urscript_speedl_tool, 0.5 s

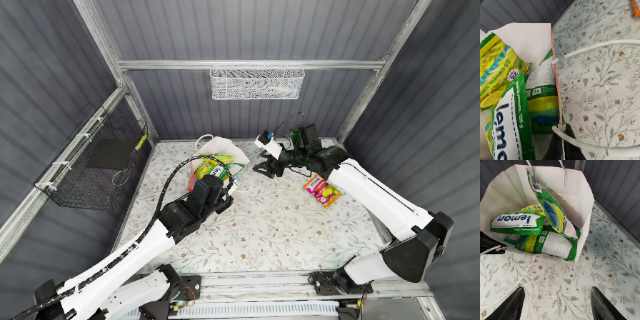R 69 501 399, -76 55 33, 40 0 92, 64. L -55 562 327, 32 58 75, 64 45 -62, 2. Camera 797, 0 78 63, 100 0 0

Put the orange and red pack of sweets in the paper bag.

speedl(in_tool([-0.090, 0.042, -0.069, -0.12, -0.05, 0.10]), a=5) # right
rq_move(78) # right
speedl(in_tool([0.000, 0.000, 0.000, 0.00, 0.00, 0.00]), a=5) # left
rq_move(255) # left
